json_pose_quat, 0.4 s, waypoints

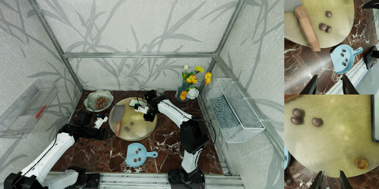R 336 -94 136, 14 31 -94, 92 -40 0, 30. L 213 148 160, 18 -65 -74, -35 -75 57, 41. Camera -112 -62 888, 67 -1 -75, -3 -100 -2
{"right": {"position": [0.336, -0.094, 0.136], "rotation": [0.093, -0.825, -0.539, -0.144], "gripper": 0.030}, "left": {"position": [0.213, 0.148, 0.160], "rotation": [0.329, 0.923, -0.138, 0.145], "gripper": 0.041}}

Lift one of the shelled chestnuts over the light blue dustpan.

{"right": {"position": [0.339, -0.028, 0.128], "rotation": [0.129, -0.698, -0.695, -0.115]}, "left": {"position": [0.166, 0.148, 0.176], "rotation": [0.474, 0.848, -0.204, 0.122]}}
